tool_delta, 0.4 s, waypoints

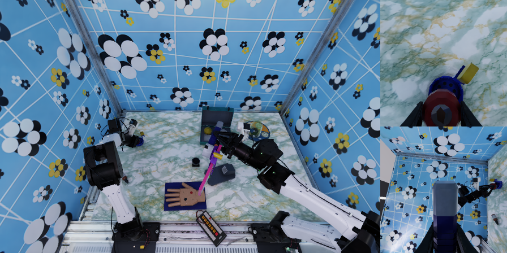R 100 524 388, -80 -7 60, 0 99 12, 25. L -329 828 586, 18 80 58, 94 3 -34, 46. Camera 883, 0 77 64, 100 0 0

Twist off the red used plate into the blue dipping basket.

R500500500500500500475 L484508515497495497454
